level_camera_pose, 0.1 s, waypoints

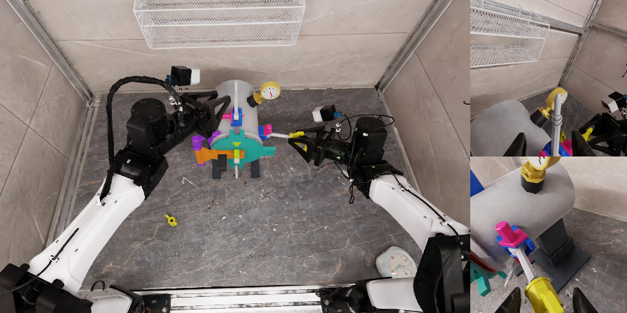R 173 635 383, -81 29 51, 59 31 75, 46. L -35 480 392, 70 9 71, 70 -30 -65, 37. Camera 838, 0 89 45, 100 0 0
R543659346419529551559531575046 L491620348570509571570470435037

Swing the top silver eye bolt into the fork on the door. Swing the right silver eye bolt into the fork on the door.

R543659346420528552559531574046 L494618349571506570568471433038
